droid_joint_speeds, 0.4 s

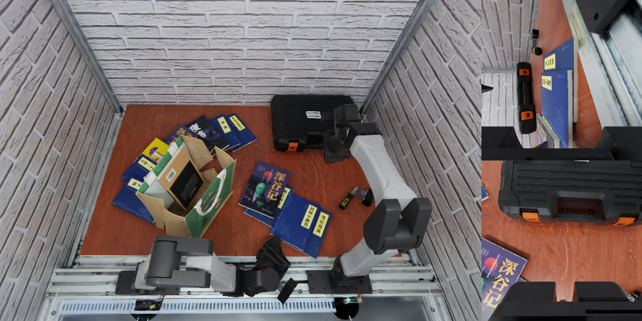R joints 3 95 87 -56 0 0, 359 -288 168, 43 1 -90, 4 -100 0, 0. L joints -93 115 42 43 -42 62, 124 -101 39, 63 -67 -38, -34 20 -92, 32. Camera -118 25 928, 54 -1 -84, -1 -100 1

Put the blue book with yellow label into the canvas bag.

[0.00, 0.00, 0.00, 0.00, 0.00, 0.00, 1.00, 0.00, 0.11, 0.00, 0.11, 0.00, 0.00, 0.57]
